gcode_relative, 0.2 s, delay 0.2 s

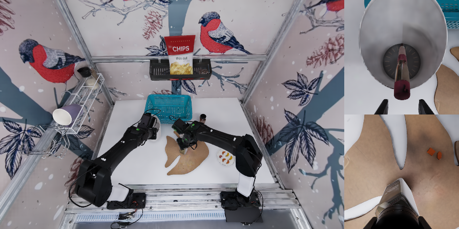R 282 -18 106, 21 8 -97, 40 -92 1, 43. L 342 193 155, 57 -2 -82, -4 -100 0, 33. Camera -118 60 891, 63 -1 -77, -1 -100 0

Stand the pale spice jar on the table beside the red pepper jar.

T1 G91 G1 X0.3 Y0.0 Z15.9 A0.0 B0.0 C0.0 S0.0
T2 G91 G1 X0.0 Y0.0 Z0.0 A0.0 B0.0 C0.0 S32.8
